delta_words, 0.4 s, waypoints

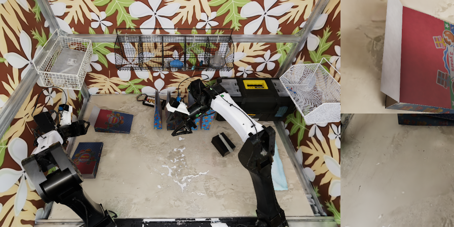R 10 653 449, -80 50 -33, -25 22 94, 80. L -425 749 525, 19 62 76, 96 -27 -2, 78. Camera 878, 0 78 62, 100 0 0

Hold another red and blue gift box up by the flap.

R left 1 down 2 near 2 tipnear 1 close 1 L left 10 up 29 away 8 tipaway 5 cw 1 tipleft 3 open 1
